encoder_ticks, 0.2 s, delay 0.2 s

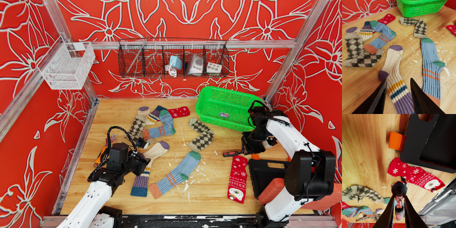R joints 2 96 78 -74 -8 82, 290 -277 112, -4 14 -99, -99 -15 1, 18. L joints -12 51 26 -17 17 16, 257 194 112, 62 -45 -64, -59 -81 0, 48. Camera -133 65 875, 65 1 -76, 0 -100 -1
2066,3144,2930,1211,1958,2977,18,1907,2626,2344,1852,2242,2230,48

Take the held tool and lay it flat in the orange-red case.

1908,3112,2907,1192,1961,2908,0,2143,2629,2342,1789,2355,2359,48
